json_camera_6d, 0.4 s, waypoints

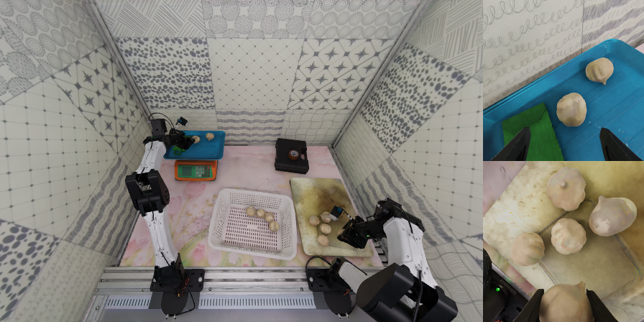R 417 302 667, -23 50 83, 70 -51 50, 42. L -296 -129 899, 39 -23 89, 83 50 -23, 72. Camera 799, 0 -63 -77
{"right": {"position": [0.417, 0.302, 0.667], "rotation": [-0.675, -0.700, 0.236, 0.702, -0.508, 0.500], "gripper": 0.042}, "left": {"position": [-0.296, -0.129, 0.899], "rotation": [0.396, -0.833, -0.386, 0.833, 0.503, -0.230], "gripper": 0.072}}

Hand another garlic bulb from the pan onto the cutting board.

{"right": {"position": [0.420, 0.329, 0.707], "rotation": [-0.675, -0.700, 0.234, 0.701, -0.509, 0.500], "gripper": 0.037}, "left": {"position": [-0.276, -0.124, 0.953], "rotation": [0.392, -0.841, -0.374, 0.829, 0.499, -0.253], "gripper": 0.071}}
